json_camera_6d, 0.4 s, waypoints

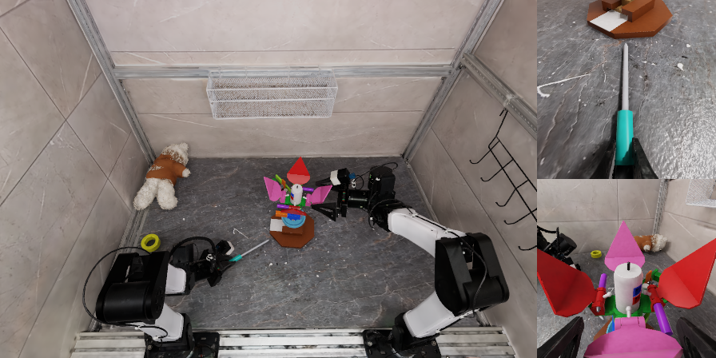R 153 50 829, -96 -8 29, 24 -75 61, 86. L -131 282 915, 71 -2 71, 55 64 -53, 14. Camera 897, 0 -64 -77
{"right": {"position": [0.153, 0.050, 0.829], "rotation": [-0.169, -0.653, -0.739, 0.242, -0.754, 0.611], "gripper": 0.086}, "left": {"position": [-0.131, 0.282, 0.915], "rotation": [0.446, -0.766, -0.463, 0.549, 0.643, -0.534], "gripper": 0.014}}

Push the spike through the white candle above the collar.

{"right": {"position": [0.171, 0.052, 0.824], "rotation": [-0.180, -0.652, -0.736, 0.234, -0.756, 0.612], "gripper": 0.086}, "left": {"position": [-0.130, 0.268, 0.897], "rotation": [0.444, -0.766, -0.466, 0.541, 0.643, -0.542], "gripper": 0.000}}
